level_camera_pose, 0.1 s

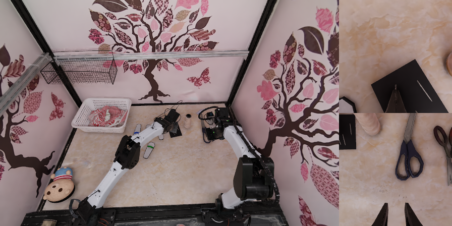R 233 756 495, -9 91 41, 97 0 23, 26. L 12 876 643, 15 81 57, 96 1 -28, 0. Camera 894, 0 75 66, 100 0 0
R558689374491591541597500523026 L503719411515581557596501472000

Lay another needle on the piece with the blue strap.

L503706411516577562597498477000
